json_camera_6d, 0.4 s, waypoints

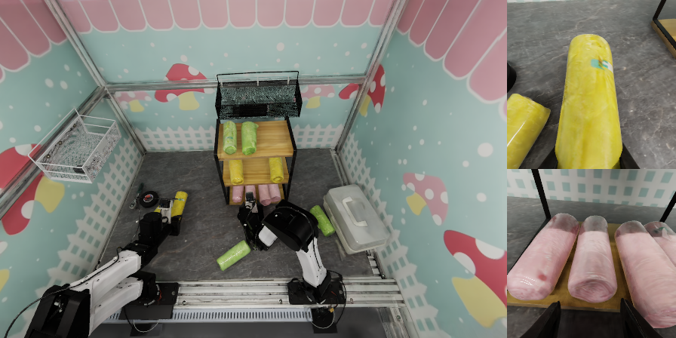R -13 162 979, -8 -49 87, 99 -11 2, 58. L -339 208 907, 9 -27 96, 100 6 -8, 38. Camera 893, -2 -64 -77
{"right": {"position": [-0.013, 0.162, 0.979], "rotation": [-0.087, -0.861, -0.500, 0.993, -0.114, 0.022], "gripper": 0.058}, "left": {"position": [-0.339, 0.208, 0.907], "rotation": [0.032, -0.961, -0.273, 0.995, 0.056, -0.080], "gripper": 0.038}}

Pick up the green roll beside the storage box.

{"right": {"position": [0.085, 0.150, 0.898], "rotation": [-0.230, -0.959, -0.167, 0.973, -0.221, -0.073], "gripper": 0.059}, "left": {"position": [-0.192, 0.237, 0.850], "rotation": [0.027, -0.949, -0.313, 0.999, 0.039, -0.033], "gripper": 0.000}}
